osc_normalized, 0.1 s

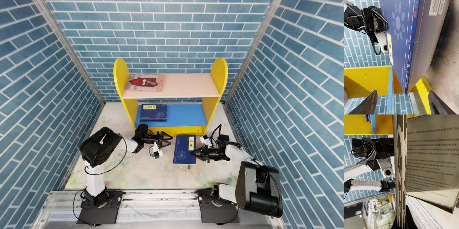R 204 -187 132, 16 92 -35, -7 -34 -94, 2. L 296 -53 112, -3 -99 -14, 0 14 -99, 74. Camera -57 -58 801, 64 -1 -77, -1 -100 1

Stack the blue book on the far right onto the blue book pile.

[0.011, -0.004, 0.003, 0.003, -0.001, -0.006, 1.00, 0.011, -0.073, -0.026, -0.017, 0.001, 0.016, -0.63]
